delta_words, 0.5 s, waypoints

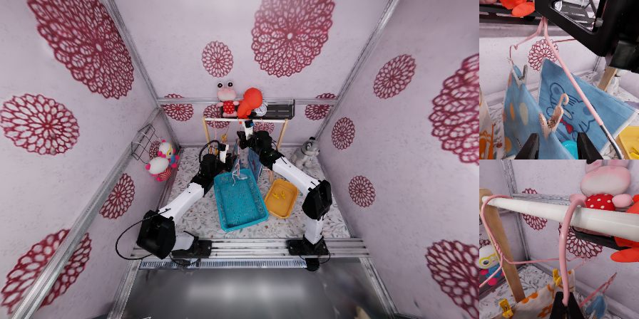R -3 507 599, -63 5 77, 78 5 63, 4. L -39 596 511, 59 17 79, 80 -15 -57, 36. Camera 891, 0 77 63, 100 0 0

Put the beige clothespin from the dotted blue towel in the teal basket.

R up 6 tipaway 1 close 4 L right 0 open 1
